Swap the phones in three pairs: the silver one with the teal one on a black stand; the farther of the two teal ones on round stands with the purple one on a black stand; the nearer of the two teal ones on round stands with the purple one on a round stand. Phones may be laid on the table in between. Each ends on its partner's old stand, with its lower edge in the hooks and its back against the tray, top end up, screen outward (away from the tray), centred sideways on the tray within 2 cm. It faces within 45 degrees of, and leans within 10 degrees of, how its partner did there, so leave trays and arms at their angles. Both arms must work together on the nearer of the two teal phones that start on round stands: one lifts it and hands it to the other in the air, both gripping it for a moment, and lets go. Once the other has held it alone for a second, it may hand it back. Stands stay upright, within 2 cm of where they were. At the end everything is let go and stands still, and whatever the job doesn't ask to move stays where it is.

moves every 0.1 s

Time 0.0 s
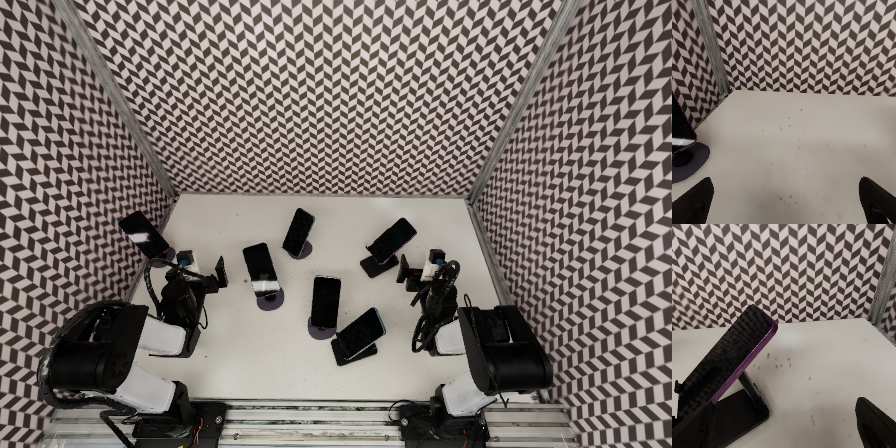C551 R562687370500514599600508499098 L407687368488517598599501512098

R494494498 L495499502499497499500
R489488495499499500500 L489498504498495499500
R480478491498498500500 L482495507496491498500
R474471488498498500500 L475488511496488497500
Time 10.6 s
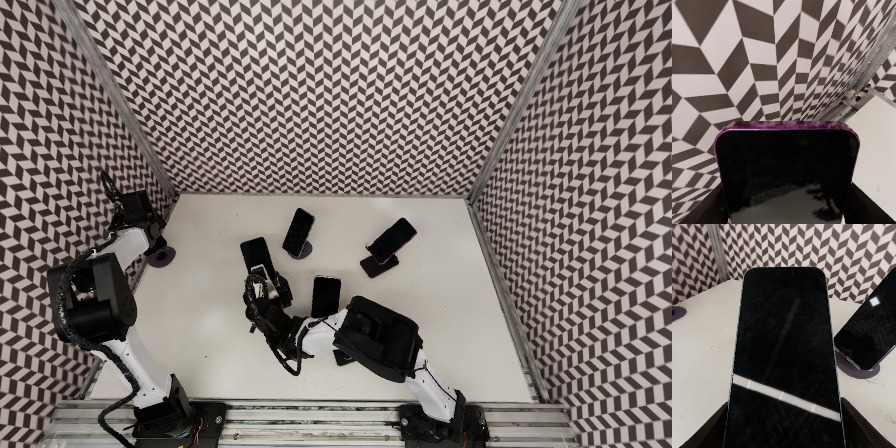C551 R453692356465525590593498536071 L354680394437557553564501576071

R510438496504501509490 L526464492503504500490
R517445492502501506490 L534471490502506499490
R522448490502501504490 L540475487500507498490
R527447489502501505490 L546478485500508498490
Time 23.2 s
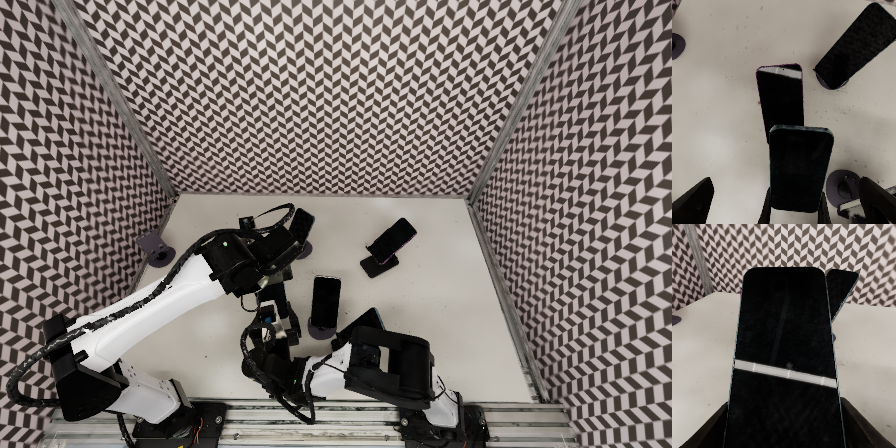C551 R462691334479517596598500521071 L455658345481581555596503528098

R486494508501495504490
R487495508501495503490
R486495508501495503490
R487495506501496503490
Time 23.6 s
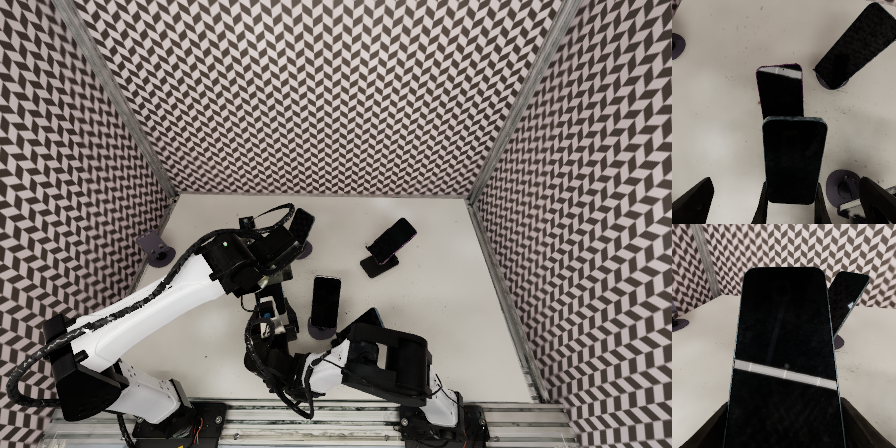C551 R460690336476516596597501524071 L455658345481581555596503528098

R489495504501497502490
R492496502500498502490
R493497502
R494497502
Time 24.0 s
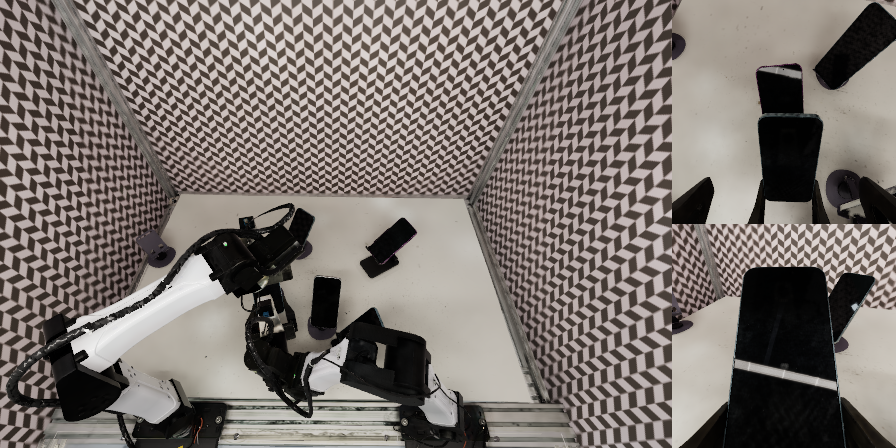C551 R459690336474515595597502526071 L455658345481581555596503528098

R494497502
R496498502
R498500501
hold
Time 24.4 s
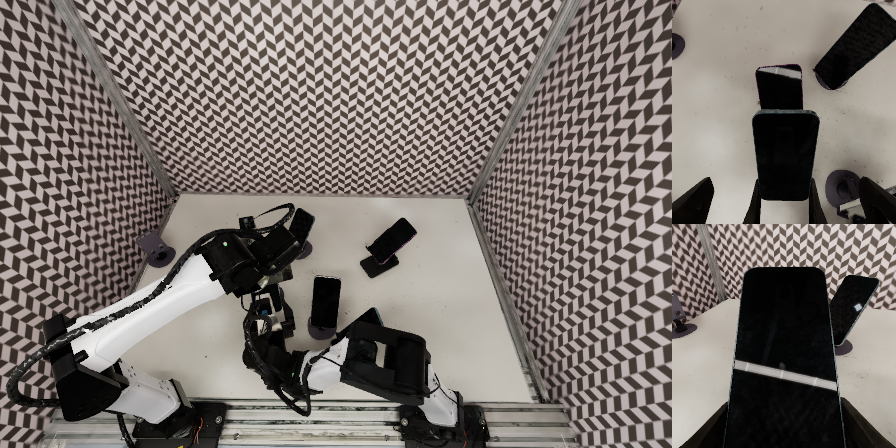C551 R458689337473515595596504527071 L456658345482581555596503528098

hold
hold
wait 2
L499507504
L497513508
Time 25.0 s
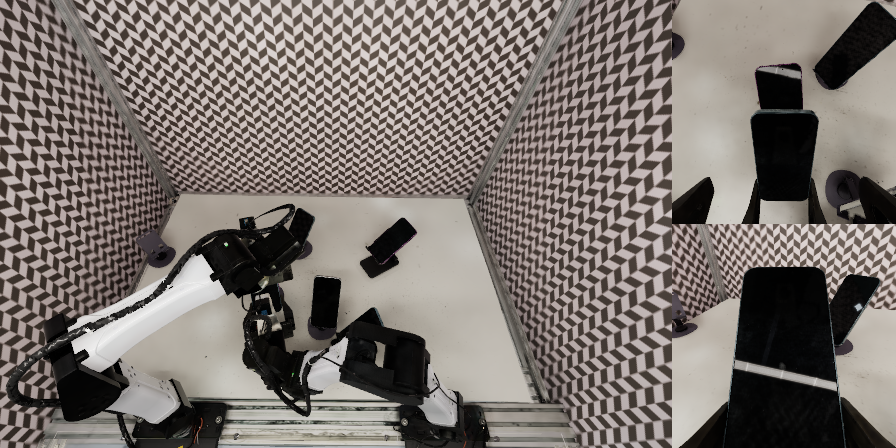C551 R458689337473515595596504527071 L456659345482581555596503528098

L496521514
L496522518
L498519519501502498500
L503512515501503498500
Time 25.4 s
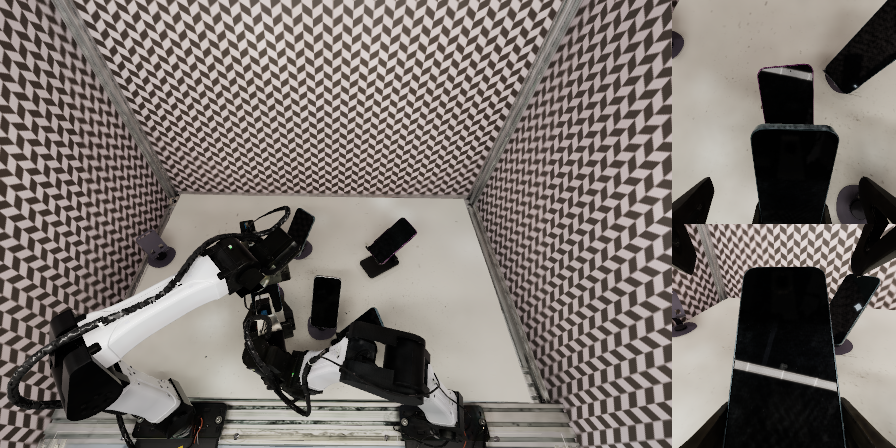C551 R458689337473515595596503527071 L452667349479581555595505529098

L504510513501503497500
L505509511500503497500
L503512510499502498500
L503511509499502498500
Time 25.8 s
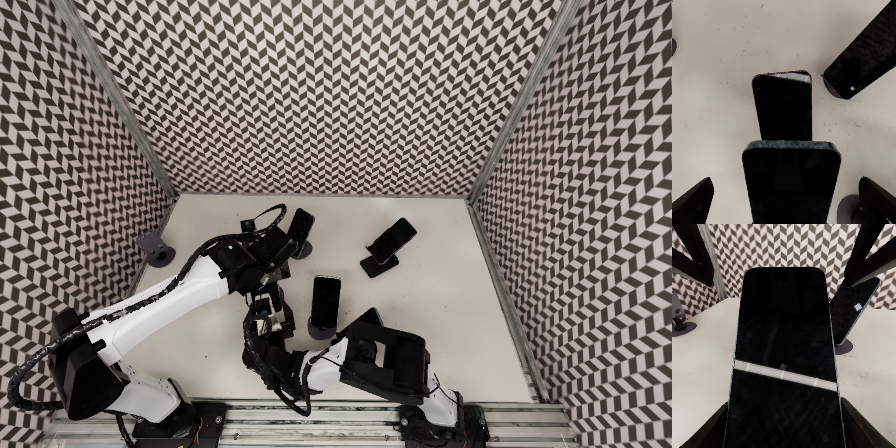C551 R458689337473515595596503527071 L452669352480580556596504529098

L504510507499502498500
L503511507498502499500
L503511507498502499500
L503512507
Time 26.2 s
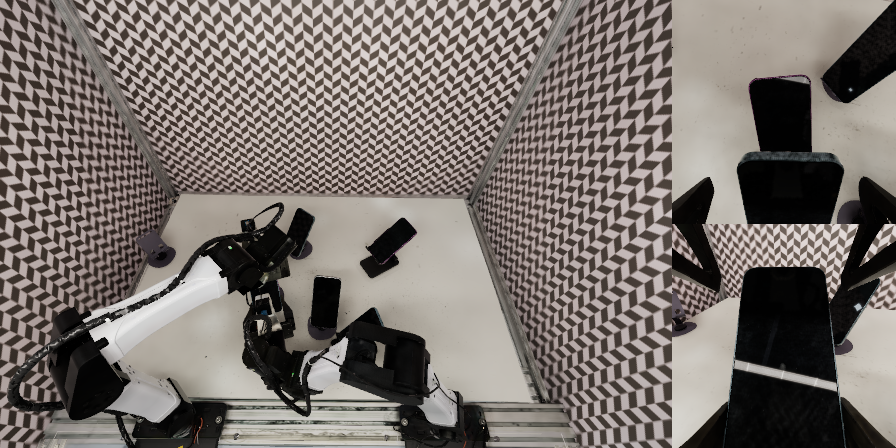C551 R458689337473515595596503527071 L452670354481580557596503528098

L503512506498502499500
L504510504497502499500
L504508503497502499500
L504507502498502499500
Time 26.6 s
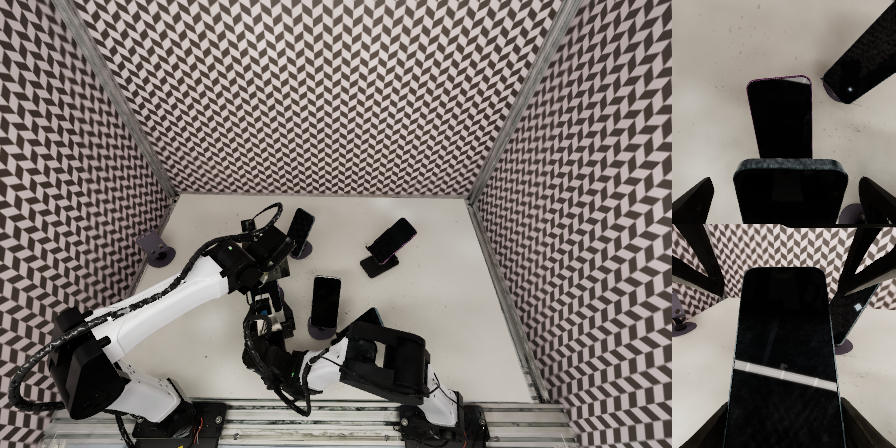C551 R458689337473515595596503527071 L452672354481580557596502528098

L504507502
L504507502
L503506501
L502504501
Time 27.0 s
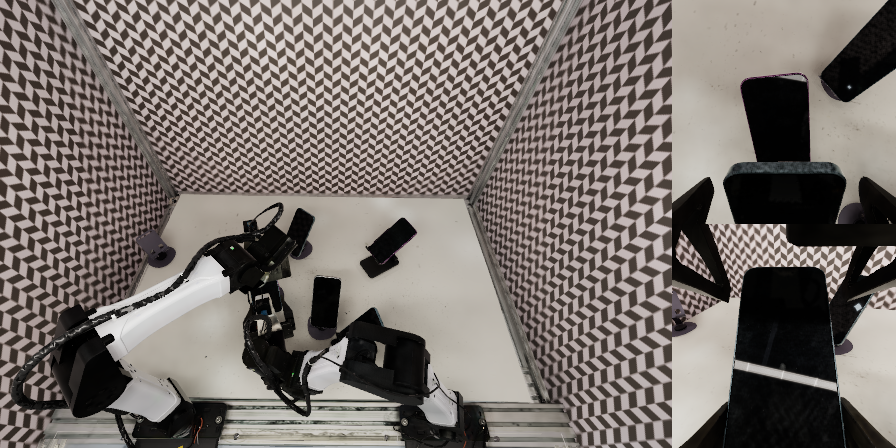C551 R458689337473515595596503527071 L452673355482581556596502527098

hold
hold
hold
hold
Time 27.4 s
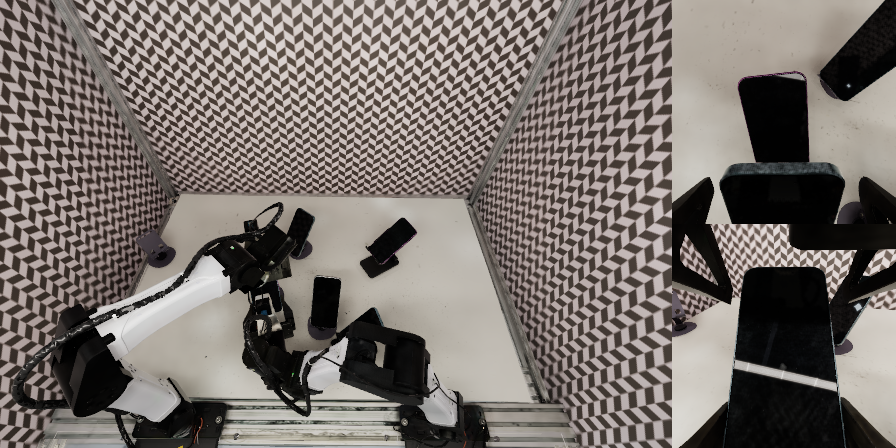C551 R458689337473515595596503527071 L453673355483581556596502526098

L500500500500499501462
L500500500500499501462
L500500500500499500480
L500499500500500500490
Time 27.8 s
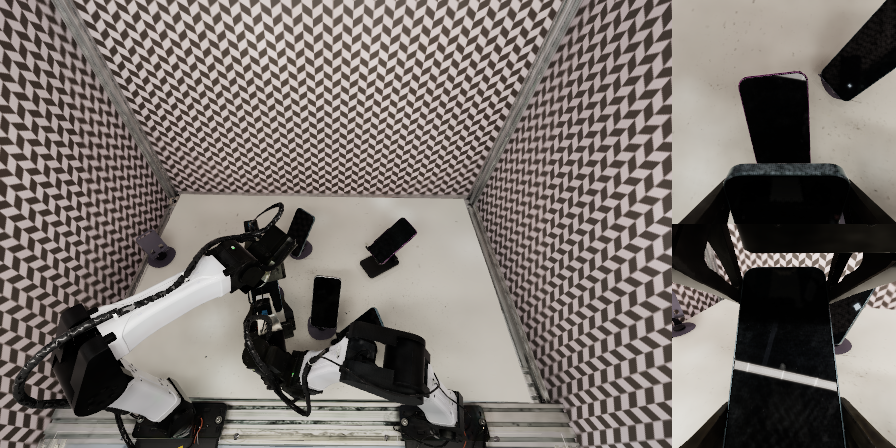C551 R458689337474515595596503526071 L452674355482581556596503526071

L501499499500500500490
L500499500500500500490
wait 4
R499500500500499500528
R499500500500499500528
R499500500500499500519
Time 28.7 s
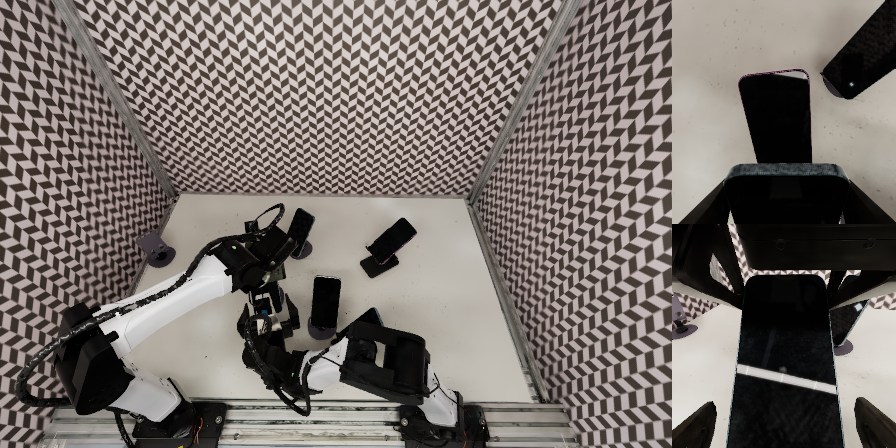C551 R458689337473515595596504527097 L452674355482581555596504526071

R500502500 L501496500
R501503500 L501496500
R501503500 L501496500
R503502495 L501496501
R505501490 L500496501
R508500480 L500496501
